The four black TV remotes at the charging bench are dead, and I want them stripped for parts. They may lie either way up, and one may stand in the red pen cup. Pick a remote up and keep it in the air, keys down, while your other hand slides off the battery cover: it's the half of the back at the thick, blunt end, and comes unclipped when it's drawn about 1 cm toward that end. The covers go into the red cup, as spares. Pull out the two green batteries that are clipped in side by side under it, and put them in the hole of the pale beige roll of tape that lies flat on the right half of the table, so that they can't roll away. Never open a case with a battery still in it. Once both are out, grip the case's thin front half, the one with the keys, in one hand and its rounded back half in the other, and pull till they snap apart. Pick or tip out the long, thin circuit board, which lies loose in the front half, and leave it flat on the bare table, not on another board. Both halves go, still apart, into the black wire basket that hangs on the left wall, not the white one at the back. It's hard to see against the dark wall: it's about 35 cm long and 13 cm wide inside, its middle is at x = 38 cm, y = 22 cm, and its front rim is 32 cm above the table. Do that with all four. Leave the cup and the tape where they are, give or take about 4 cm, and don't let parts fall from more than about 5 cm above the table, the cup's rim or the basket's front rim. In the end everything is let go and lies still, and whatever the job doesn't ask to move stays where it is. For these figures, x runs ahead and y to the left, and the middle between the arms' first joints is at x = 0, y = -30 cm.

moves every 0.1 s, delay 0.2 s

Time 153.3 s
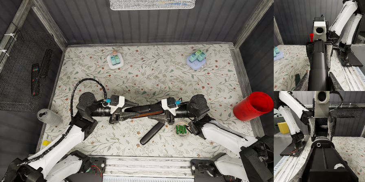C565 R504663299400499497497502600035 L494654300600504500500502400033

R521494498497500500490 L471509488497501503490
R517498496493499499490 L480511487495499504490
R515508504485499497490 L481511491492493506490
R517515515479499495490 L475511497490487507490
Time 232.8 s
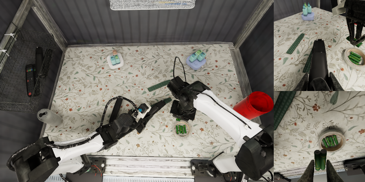C565 R541694299495600492594502465019 L506689307571542556562500421034

R512517490508478499490
R512520489507478498490
R509517492507478498490
R503511501507482498490
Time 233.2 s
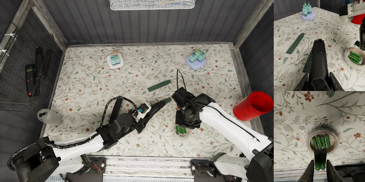C565 R547700292498600496598502482019 L506689307571542556562500421034

R501509505506484499490
R500506507505488499490
R500504506504491499490
R499509506503494499490
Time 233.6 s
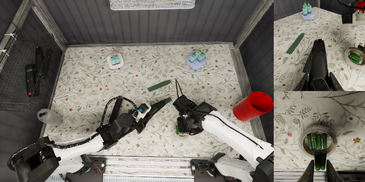C565 R549704289499600500600501499019 L506689307571542556562500421034

R499513505502496499490
R500516505501497499490
R499513505
R499513506
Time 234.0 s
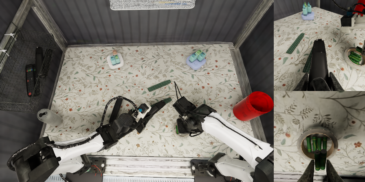C565 R549706289499600502600501503019 L506689307571542556562500421034

R499512505
R500513505
R500511504
R500510504
